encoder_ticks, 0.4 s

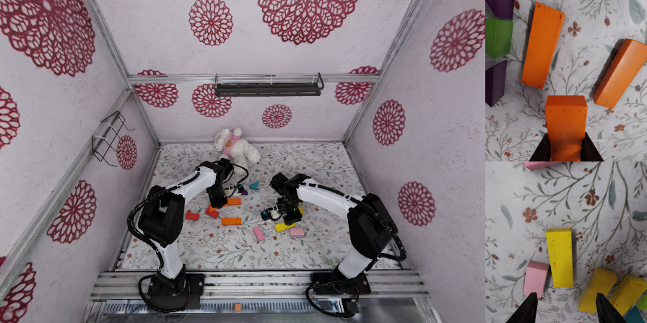R joints 36 99 69 -62 -1 -68, 235 -129 76, -3 -2 -100, 97 24 -3, 54. L joints -26 106 78 -63 -1 45, 301 164 80, 1 1 -100, -95 -33 -1, 28. Camera -128 52 887, 64 0 -77, -1 -100 -1
2462,3174,2829,1342,2041,1279,54,1757,3252,2930,1337,2042,2559,28

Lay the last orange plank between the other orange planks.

2517,3151,2817,1354,2043,1292,54,1668,3312,3016,1316,2051,2698,21
